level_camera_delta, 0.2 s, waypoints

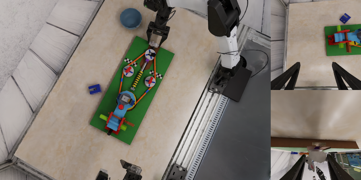R 100 795 350, -19 79 -58, 95 -1 -31, 54. L -65 632 -224, -48 84 25, 50 3 87, 80. Camera 845, 0 99 13, 100 0 0

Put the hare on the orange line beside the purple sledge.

R496499500499501502458 L500500500
